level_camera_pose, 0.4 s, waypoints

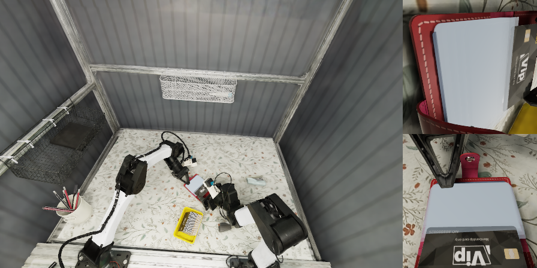R 48 812 378, -61 51 61, 71 0 71, 85. L -52 820 437, 56 68 -47, 47 -73 -50, 0. Camera 843, 2 71 70, 100 -3 0
R512703344439551561571500571085 L487705359556568453547427450000

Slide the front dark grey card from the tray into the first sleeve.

R513702344439550562571499571082 L486707359554570454548429449000
